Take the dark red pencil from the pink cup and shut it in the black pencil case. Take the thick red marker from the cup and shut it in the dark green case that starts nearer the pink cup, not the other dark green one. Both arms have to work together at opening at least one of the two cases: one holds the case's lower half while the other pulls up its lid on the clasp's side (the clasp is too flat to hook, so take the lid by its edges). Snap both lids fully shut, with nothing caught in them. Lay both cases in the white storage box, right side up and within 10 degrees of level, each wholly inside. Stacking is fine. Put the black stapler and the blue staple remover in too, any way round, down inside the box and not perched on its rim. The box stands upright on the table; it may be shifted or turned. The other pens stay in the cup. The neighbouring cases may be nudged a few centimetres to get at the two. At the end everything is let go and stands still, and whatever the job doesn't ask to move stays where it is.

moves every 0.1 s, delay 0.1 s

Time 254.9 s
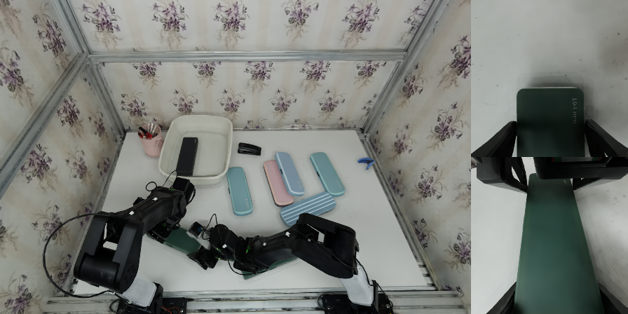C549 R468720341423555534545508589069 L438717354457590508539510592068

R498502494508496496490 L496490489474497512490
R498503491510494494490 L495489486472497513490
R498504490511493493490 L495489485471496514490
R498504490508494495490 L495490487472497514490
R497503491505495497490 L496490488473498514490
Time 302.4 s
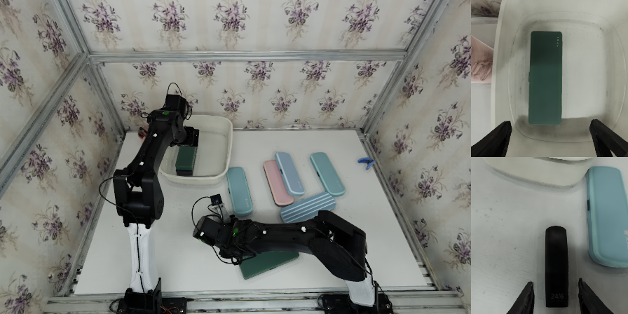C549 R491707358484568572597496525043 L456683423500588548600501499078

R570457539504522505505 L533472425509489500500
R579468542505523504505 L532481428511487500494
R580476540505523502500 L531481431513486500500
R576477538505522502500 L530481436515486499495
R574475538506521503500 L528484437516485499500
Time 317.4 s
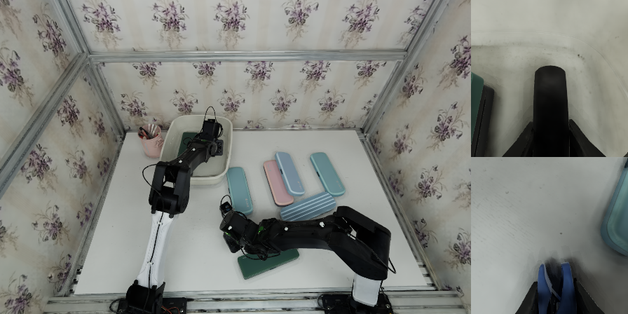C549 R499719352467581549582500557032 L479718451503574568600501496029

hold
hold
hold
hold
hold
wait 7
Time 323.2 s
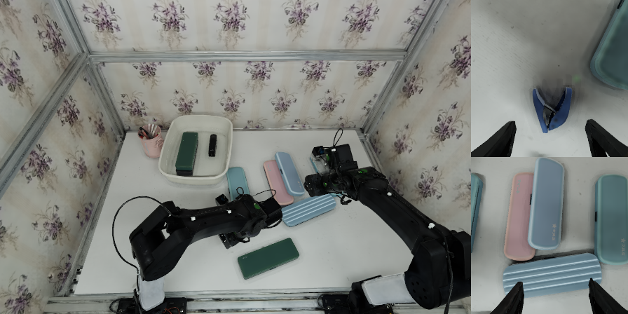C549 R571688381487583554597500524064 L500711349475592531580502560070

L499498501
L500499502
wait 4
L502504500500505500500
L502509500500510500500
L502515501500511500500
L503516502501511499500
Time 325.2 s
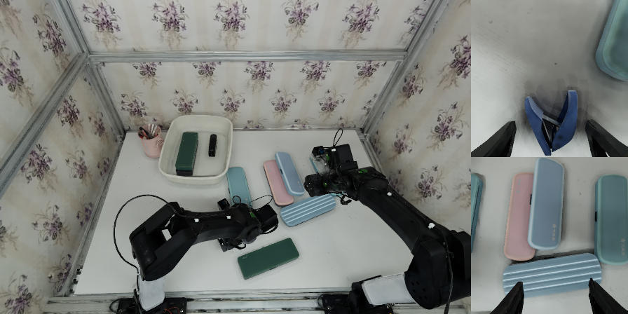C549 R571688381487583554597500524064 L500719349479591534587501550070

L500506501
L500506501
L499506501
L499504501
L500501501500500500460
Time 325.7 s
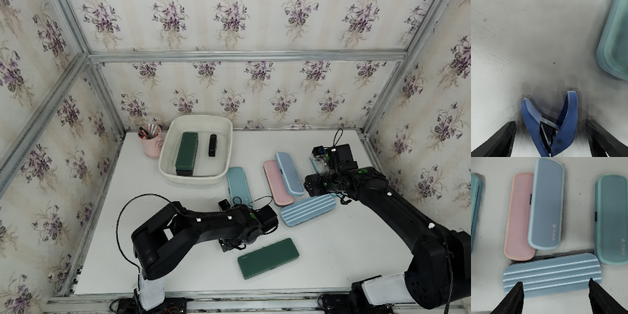C549 R571688381487583554597500524064 L500721349479591534587502549070

L500500500500500499460
L500500500500500500460
L500500499500500500467
L500500499500500500469
L500500499500500500469
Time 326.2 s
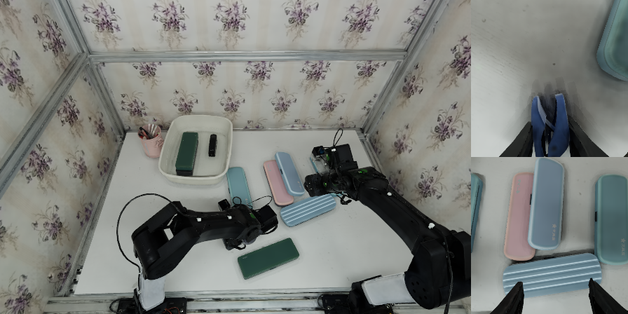C549 R571688381487583554597500524064 L500721349479591535587502549032

L500500499500500500469
hold
L500490500
L500481499
L499462503500501500490
L500443507500502499490
L498426521501507497490
L492419530501511498490
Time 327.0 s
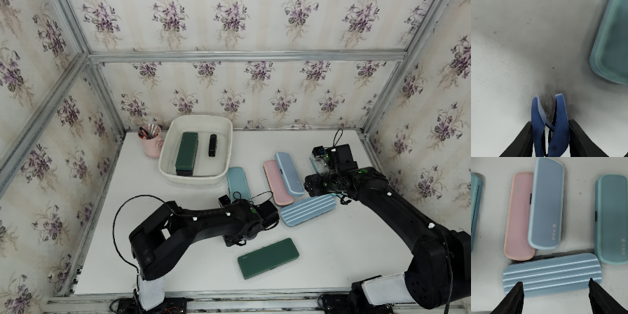C549 R571688381487583554597500524064 L500713351478591534588503548032

L483433542500515500490
L479448550499518502490
L477469560499520502490
L480480569499522501490
L484490575500524501490
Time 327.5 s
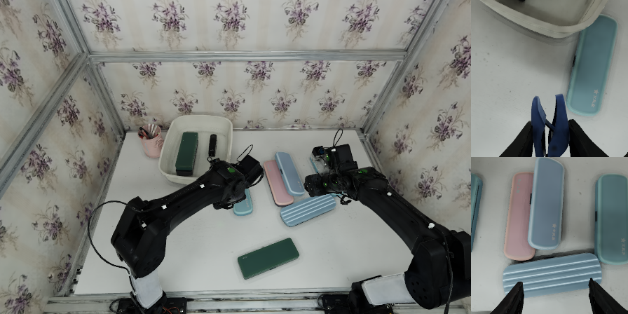C549 R571688381487583554597500524064 L491692372484591538593501538032

L489494580501525500490
L491492583503526498490
L492488585505526497490
L492486586506525497490
L492487584505525497490
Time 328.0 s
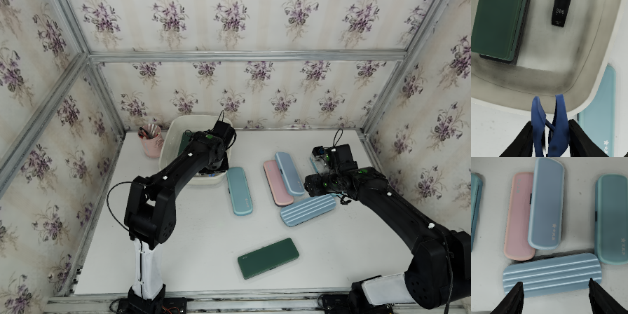C549 R571688381487583554597500524064 L481693403490592539598503517032

L496498566504521498490
L498510545501518498490
L504524518499513499490
L509529509499509498490
L510531507501506498490
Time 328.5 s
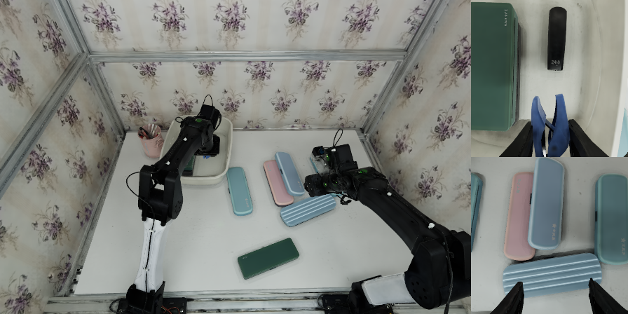C549 R571688381487583554597500524064 L476699423498592539600503499032

L509532509503504497490
L509534512504503497490
L510536513504503497490
L510531514504502496490
L510527514505502496490
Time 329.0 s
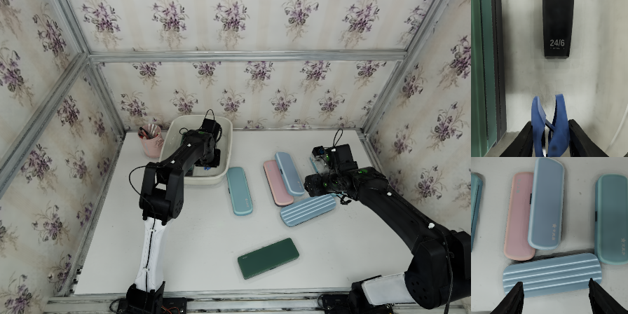C549 R571688381487583554597500524064 L475715421497594535600504496032

L510514513505502496490
L509504513505502496490
L509500511505502497490
L508499509504502497490
L507499508503501497490
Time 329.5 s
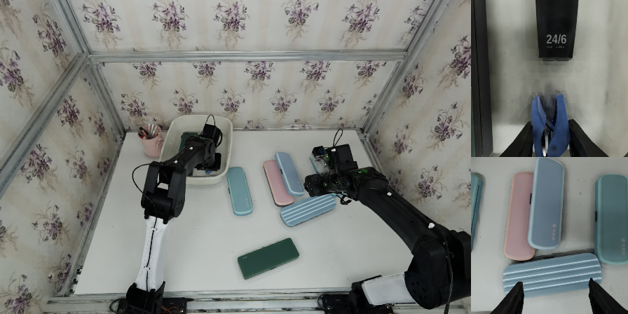C549 R571688381487583554597500524064 L476720423498593536600503496032

L507499507503501497490
L506499506502501498533
L505499505502501498533
L504498503501501499528
L503497503
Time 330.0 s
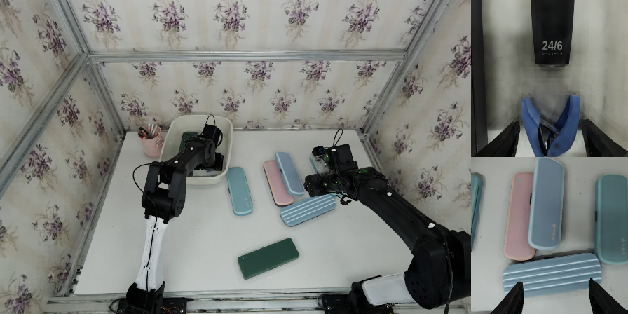C549 R571688381487583554597500524064 L477721424500593538600502495063

L502488500
L501480498
L500474495
L499469493
L497464489
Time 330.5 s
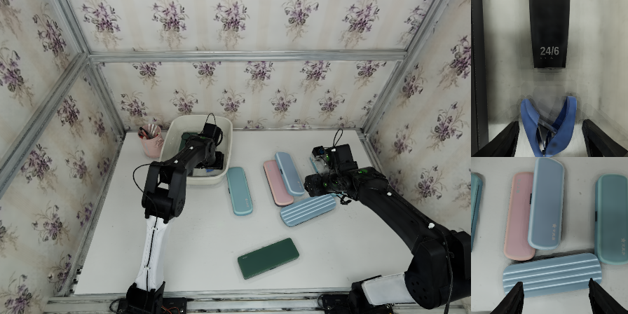C549 R571688381487583554597500524064 L477719424501593538600501495063

L496460486
L493446475
L491436466
L488431458
L488431456
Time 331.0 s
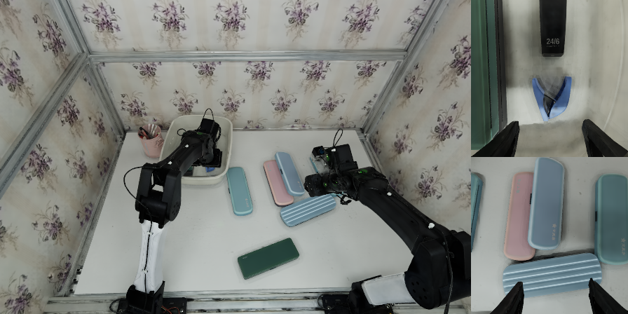C549 R571688381487583554597500524064 L476707419501592538600501495063

L489446461
L491462466
L493481475497500501500
L495492480496499501500
L496495485
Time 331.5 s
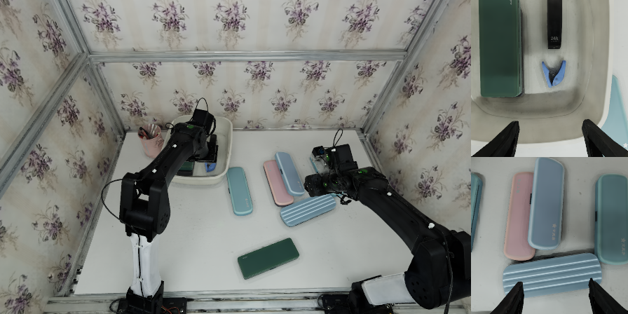C549 R571688381487583554597500524064 L473691410501592540600501495063

L497492488
L497491489
L498491490
L498491491
L499491494
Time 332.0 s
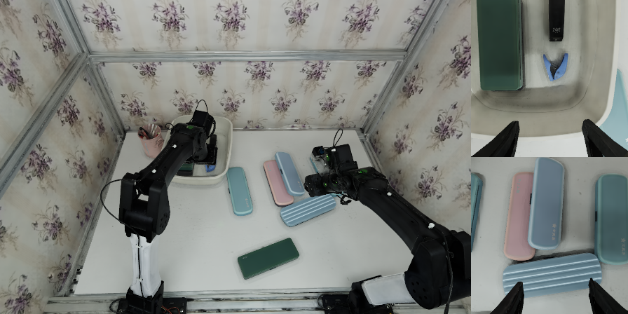C549 R571688381487583554597500524064 L473691408500593538600502495063

L500494497
hold
L500503500
L500503501
L500503501
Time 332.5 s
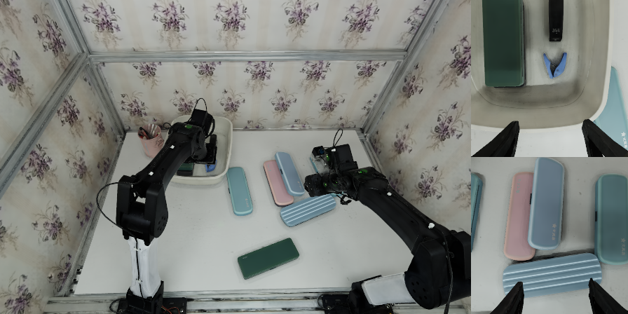C549 R571688381487583554597500524064 L473689407501592539600501495063

L500502501
L500502501
L500502501
L500502501
L500502501
L500502501
L500502501
L500502501
L500502501
hold
L500502501
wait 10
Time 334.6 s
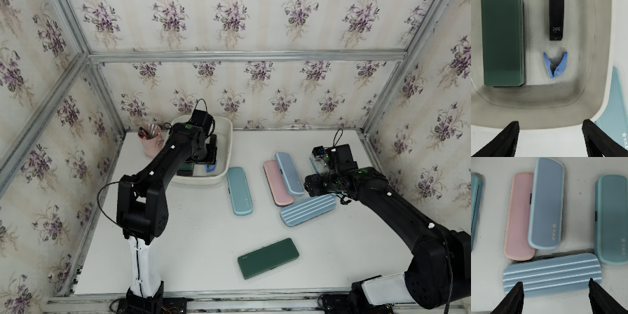C549 R571688381487583554597500524064 L473689407501592538600501495063

hold
hold
hold
hold
hold
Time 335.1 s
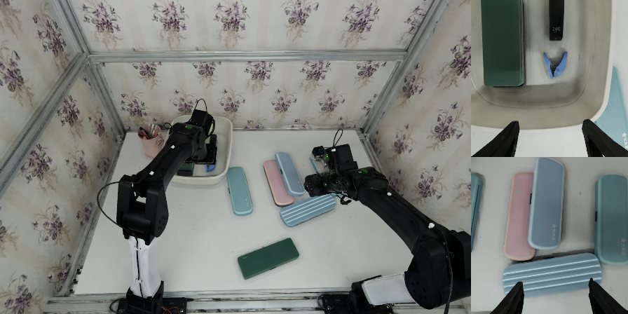C549 R571688381487583554597500524064 L473689407501592538600501495063

done
